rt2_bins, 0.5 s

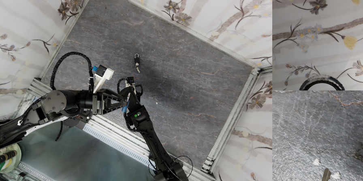R 241 86 91, 26 45 -85, 55 -79 -25, 17. L 206 54 431, 43 -90 4, -22 -6 97, 37. Camera 234 31 920, 5 2 -100, 48 -87 1

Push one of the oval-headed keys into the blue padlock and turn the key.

0 105 112 179 168 132 123 255 128 128 128 128 132 128 188
